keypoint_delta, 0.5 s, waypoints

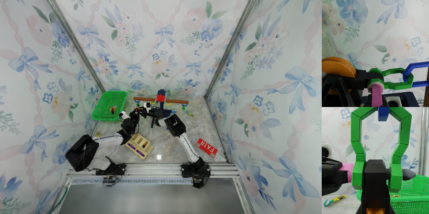R -200 710 543, -95 -31 9, 10 0 100, 21. L -190 663 504, 10 0 100, 14 -99 -2, 9. Camera 898, 0 78 63, 100 0 0

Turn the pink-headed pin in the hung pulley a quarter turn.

R500500499498500479502500521 L502499504494505500501495500
